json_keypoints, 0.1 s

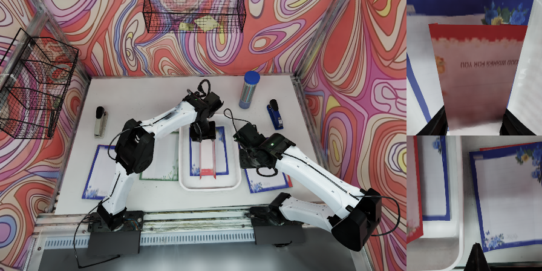R 181 -200 145, 30 -1 -95, 0 -100 1, 0. L 310 -46 76, -2 -19 -98, -2 -98 19, 50. Camera -128 -10 900, 49 -3 -87, -3 -100 1
{"right": {"points": [145.6, -198.7, 259.4, 181.4, -190.4, 144.7, 181.4, -210.4, 145.0]}, "left": {"points": [312.4, -23.5, 193.7, 309.3, -80.7, 82.6, 310.7, -11.9, 69.2]}}

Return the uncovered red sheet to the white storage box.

{"right": {"points": [145.5, -199.0, 259.2, 181.3, -190.6, 144.5, 181.3, -210.6, 144.8]}, "left": {"points": [311.7, -23.6, 181.4, 309.7, -78.2, 69.8, 310.1, -14.7, 57.5]}}
